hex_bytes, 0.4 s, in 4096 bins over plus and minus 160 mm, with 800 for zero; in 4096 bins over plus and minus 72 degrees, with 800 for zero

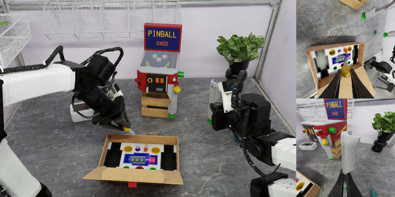R 210 499 650, -33 21 92, 94 1 34, 8. L -76 527 589, 52 84 12, 85 -52 -9, 21. Camera 678, 0 58 81, 100 0 0

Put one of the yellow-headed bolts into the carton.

80E7FA7FD7FF804809FFF6A18208789797648DCE59
